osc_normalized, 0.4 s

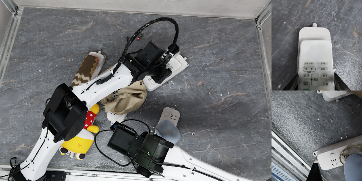R 121 -55 113, 14 9 -99, 79 -61 5, 0. L 449 -138 50, 36 -54 -76, -79 -61 7, 54. Camera 60 -44 841, 34 2 -94, 6 -100 0

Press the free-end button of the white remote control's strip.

[0.000, 0.000, 0.000, 0.000, 0.000, 0.000, 1.00, 0.001, 0.009, 0.125, 0.004, 0.001, 0.000, 0.00]
